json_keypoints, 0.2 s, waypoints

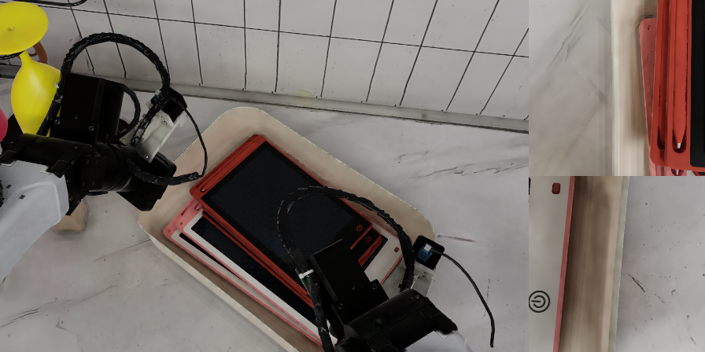R 381 -113 58, 40 -28 -87, -46 -89 7, 19. L 548 209 77, 48 -32 -81, -51 -86 3, 3. Camera 160 24 766, 50 6 -86, 13 -99 1
{"right": {"points": [333.1, -79.5, 163.1, 390.5, -95.1, 57.1, 372.5, -130.0, 59.8]}, "left": {"points": [490.5, 247.8, 174.4, 542.5, 199.5, 77.0, 554.2, 219.0, 76.2]}}

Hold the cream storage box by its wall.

{"right": {"points": [337.8, -77.0, 189.3, 405.8, -83.5, 86.7, 378.4, -132.8, 87.2]}, "left": {"points": [490.5, 250.7, 174.4, 544.4, 207.4, 75.8, 554.2, 224.8, 75.6]}}
